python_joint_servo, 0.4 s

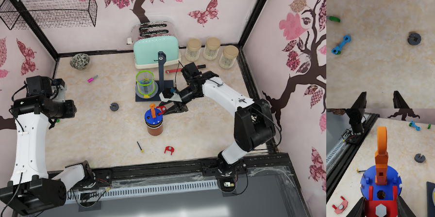R joints 24 92 67 -51 -59 -76, 235 -55 189, -21 84 -49, 97 26 2, 42. L joints 11 66 67 -68 4 8, 248 334 214, 41 1 -91, 1 -100 0, 34. Camera -133 -28 915, 45 -3 -89, -8 -100 -1
right.servo_j([0.417, 1.611, 1.165, -0.898, -1.038, -1.321])
right.gripper.move(0.042)
left.servo_j([0.199, 1.147, 1.166, -1.178, 0.070, 0.143])
left.gripper.move(0.034)

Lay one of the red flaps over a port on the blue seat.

right.servo_j([0.415, 1.617, 1.172, -0.915, -1.042, -1.330])
right.gripper.move(0.000)
left.servo_j([0.199, 1.147, 1.166, -1.178, 0.070, 0.142])
